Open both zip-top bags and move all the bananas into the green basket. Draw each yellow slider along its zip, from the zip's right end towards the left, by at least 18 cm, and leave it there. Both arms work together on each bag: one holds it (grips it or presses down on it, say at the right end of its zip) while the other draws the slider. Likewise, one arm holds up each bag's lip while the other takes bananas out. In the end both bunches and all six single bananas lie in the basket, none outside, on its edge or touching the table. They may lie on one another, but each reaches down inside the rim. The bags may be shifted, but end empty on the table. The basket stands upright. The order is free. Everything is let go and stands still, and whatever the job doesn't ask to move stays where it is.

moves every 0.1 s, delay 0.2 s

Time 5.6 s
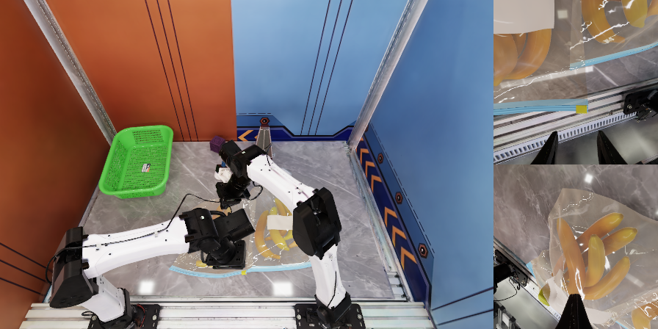C549 R477681358458590487580544540000 L492683313528596497596472492038

hold
hold
hold
R502504500500495500506 L507513498500499500500
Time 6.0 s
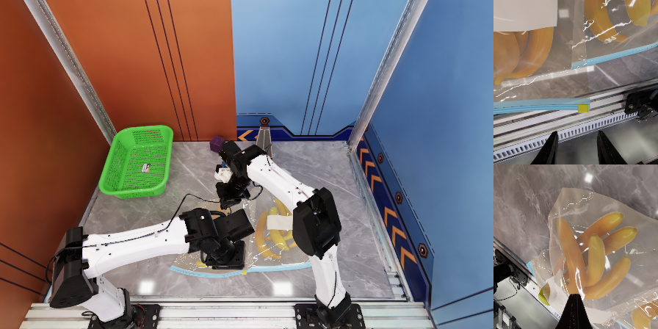C549 R477681358458590487580544540000 L492683313527596497596473492038

R504508498500490500500 L513527496500497500500
R506510498500487500500 L515535495500496501500
R508514495500483500500 L512534497500496501500
R510515496500480500500 L510525501500497500500
R512517497500479501500 L508518504501497498500
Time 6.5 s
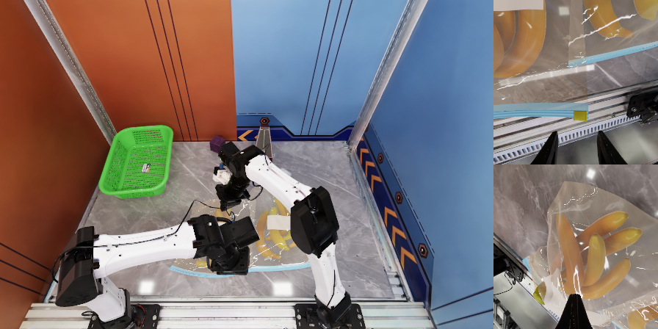C549 R478684356460590481575544550000 L496692310526596495596474494038

R512518497500479501500 L506518504
R510518496500484501500 L502516503501499500495
R508516496500488501500 L500513502501499501495
R506516497500493501500 L499509502501500501492
